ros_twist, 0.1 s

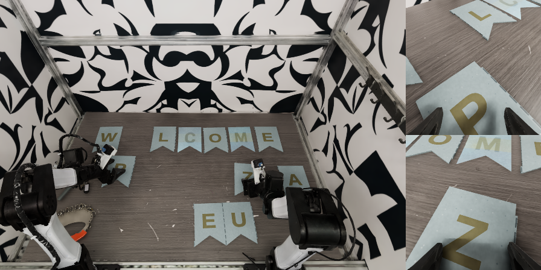R 351 -282 16, 77 19 -61, 23 -97 -1, 77. L 404 299 30, 60 -52 -61, -66 -75 0, 76. Camera -115 -61 882, 63 -1 -78, 0 -100 1

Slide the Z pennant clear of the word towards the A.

right_twist: {linear: {x: 0.010, y: -0.114, z: 0.015}, angular: {x: 0.01, y: -0.06, z: -0.16}}
right_gripper: {position: 0.077}
left_twist: {linear: {x: 0.000, y: 0.000, z: 0.000}, angular: {x: 0.00, y: 0.00, z: 0.00}}
left_gripper: {position: 0.076}
